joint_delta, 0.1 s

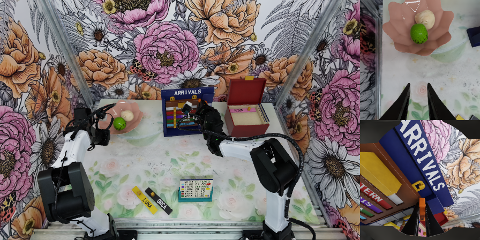R joints 32 114 69 46 26 -61, 518 -61 238, 99 11 2, 4 -49 87, 11. L joints 16 91 68 -37 12 19, 384 382 143, 53 -5 -85, -11 -99 -1, 29. Camera -140 58 887, 65 -2 -76, -1 -100 2

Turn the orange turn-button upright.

R489480496477483782495 L500500500500500500501
